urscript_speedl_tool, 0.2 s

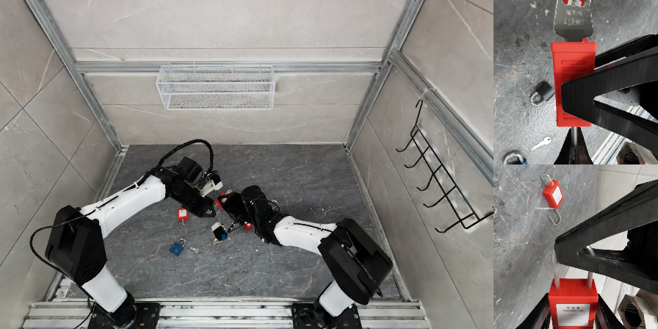R -80 725 442, -70 43 57, -44 -89 13, 38. L -120 735 402, 52 85 -3, 69 -44 -57, 3. Camera 880, 0 76 65, 100 0 0

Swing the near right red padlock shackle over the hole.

speedl(in_tool([0.003, -0.001, 0.000, 0.00, 0.00, 0.00]), a=5) # right
rq_move(255) # right
speedl(in_tool([0.000, 0.000, 0.000, 0.00, 0.00, 0.00]), a=5) # left
rq_move(255) # left
